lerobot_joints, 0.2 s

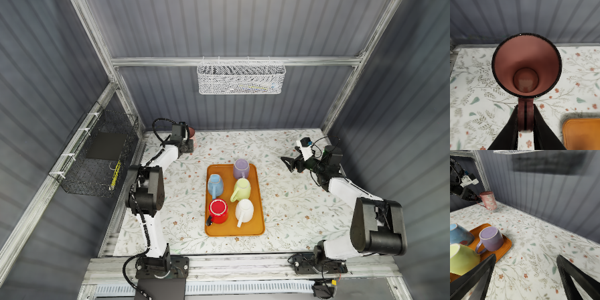R joints -8 84 44 17 -42 -17, 413 -246 200, 76 57 -30, 60 -80 0, 91. L joints -7 114 86 -18 -5 -5, 536 255 131, 68 0 -73, 0 -100 0, 16. Camera -124 61 901, 63 -1 -78, -2 -100 -1
{"right_j1.pos": -8.0, "right_j2.pos": 84.4, "right_j3.pos": 43.6, "right_j4.pos": 17.0, "right_j5.pos": -41.7, "right_j6.pos": -17.1, "right_grip.pos": 100, "left_j1.pos": -6.6, "left_j2.pos": 113.9, "left_j3.pos": 85.6, "left_j4.pos": -18.5, "left_j5.pos": -4.6, "left_j6.pos": -5.1, "left_grip.pos": 18}

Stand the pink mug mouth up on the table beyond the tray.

{"right_j1.pos": -7.9, "right_j2.pos": 84.4, "right_j3.pos": 43.9, "right_j4.pos": 17.0, "right_j5.pos": -41.6, "right_j6.pos": -17.0, "right_grip.pos": 100, "left_j1.pos": -6.6, "left_j2.pos": 115.4, "left_j3.pos": 84.6, "left_j4.pos": -16.4, "left_j5.pos": -4.5, "left_j6.pos": -5.0, "left_grip.pos": 0}
